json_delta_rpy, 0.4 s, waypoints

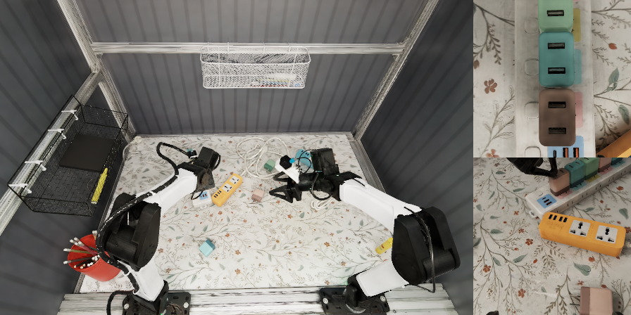R 327 -81 182, 22 85 -48, 95 -30 -11, 66. L 392 198 107, 48 17 -86, 28 -96 -3, 46. Camera -114 66 874, 64 -2 -77, -3 -100 0

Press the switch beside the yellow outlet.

{"right": {"position": {"x": -0.2, "y": -0.2, "z": -0.1}, "rotation": {"roll": 0.0, "pitch": 0.0, "yaw": -0.1}}, "left": {"position": {"x": 38.1, "y": 19.1, "z": 0.6}, "rotation": {"roll": -6.7, "pitch": 3.0, "yaw": -1.0}, "grip": 0.00}}
